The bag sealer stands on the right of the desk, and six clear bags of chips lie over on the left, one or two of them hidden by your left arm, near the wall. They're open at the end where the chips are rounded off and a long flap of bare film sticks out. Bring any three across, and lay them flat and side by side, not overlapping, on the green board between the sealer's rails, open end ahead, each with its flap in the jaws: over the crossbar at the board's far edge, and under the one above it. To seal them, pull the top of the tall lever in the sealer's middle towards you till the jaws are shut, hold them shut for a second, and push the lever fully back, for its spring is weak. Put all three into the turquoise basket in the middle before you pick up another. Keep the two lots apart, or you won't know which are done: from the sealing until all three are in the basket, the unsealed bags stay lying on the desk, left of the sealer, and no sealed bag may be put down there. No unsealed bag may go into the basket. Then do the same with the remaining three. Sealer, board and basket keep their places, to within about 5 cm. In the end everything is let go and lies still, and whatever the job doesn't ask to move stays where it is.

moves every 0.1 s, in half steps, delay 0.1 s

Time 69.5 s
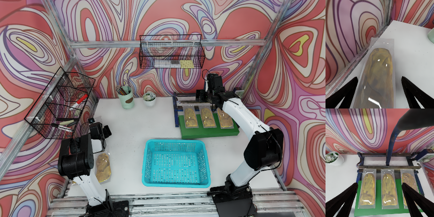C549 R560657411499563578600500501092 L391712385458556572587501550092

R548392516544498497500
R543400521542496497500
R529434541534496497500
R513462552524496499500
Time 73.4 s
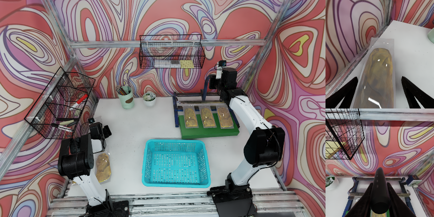C549 R570640426499532595600499501027 L391712385458556572587501550092

R499558439512500499490
R499566439510502500490
R502574442506502499490
R501576449504502499490
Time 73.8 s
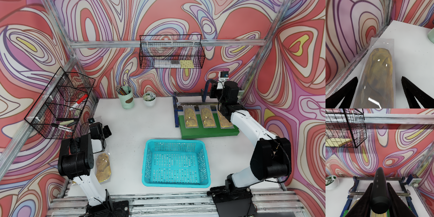C549 R571645416499520598600499502027 L391712385458556572587501550092

R501574459
R501572465496504499490
R502572471491504498490
R500572473491504498490
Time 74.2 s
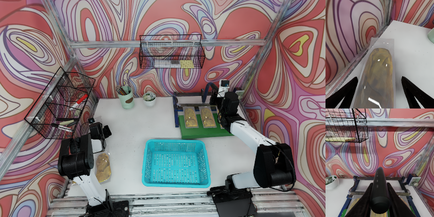C549 R571649410498510599600500502027 L391712385458556572587501550092

R500566480487504499490
R501566484485504499490
R501566484485504499490
R501568484487504499490
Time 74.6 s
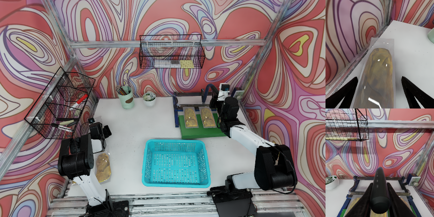C549 R571651408498506600600500502027 L391712385458556572587501550092

R500568482487504499490
R501568484487504499490
R500572482487504499490
R501570484483504498490
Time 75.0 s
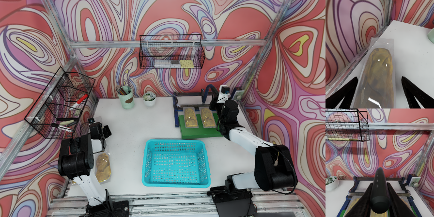C549 R571651406499502600600500501027 L391712385458556572587501550092

R501572485481504498490
R501572487477504499490
R501572487477504497490
R501572487477504497490
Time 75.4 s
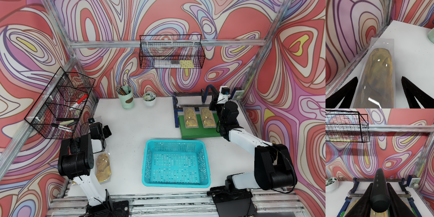C549 R571651406499500600600500501027 L391712385458556572587501550092

R501572487477504497490
R501572487477504497490
R501572487477504497490
R501572487477504497490
R501572487477504497490
R501572487477504497490
R501572487477504497490
R501572487477502497490
R501572487477504497490
R501572487477504497490
R501572487477504497490
R502558502469504499490
R501544514461504498490
R502518536454502498490
R499498553452502496490
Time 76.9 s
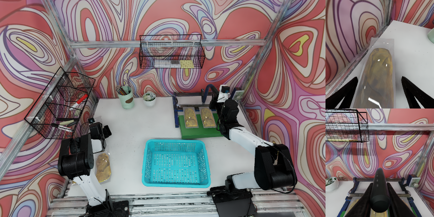C549 R571650408499504600600500501027 L391712385458556572587501550092

R499486564454502496490
R497480564458502497490
R498474568463502498490
R497466572465500497490
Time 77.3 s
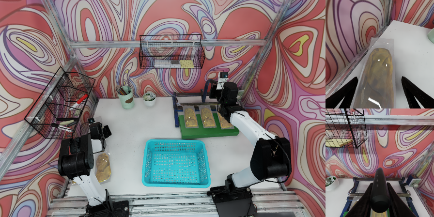C549 R570643419499521598600499501027 L391712385458556572587501550092

R499476560471500498490
R499486541479500498490
R499494525485500499490
R500496520487500499490
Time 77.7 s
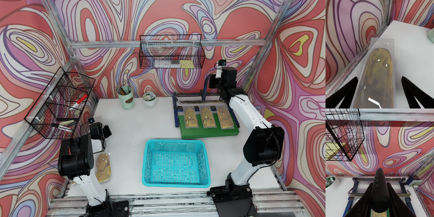C549 R570639428499535594600499501027 L391712385458556572587501550092

R500496518489500498490
R500496518489500498490
R500496518489500498490
R499496516491500498490
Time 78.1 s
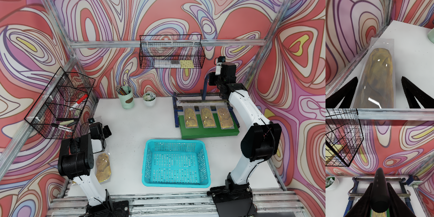C549 R570638431499539592600499501027 L391712385458556572587501550092

R500500508494500499490
R501502504
hold
hold
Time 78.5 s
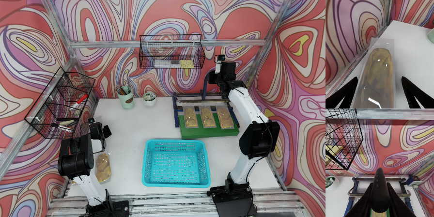C549 R570637432499540591600499501027 L391712385458556572587501550092

R500502502496500499540
R500502502498500498540
R500504502498500498540
R500512502496500499527
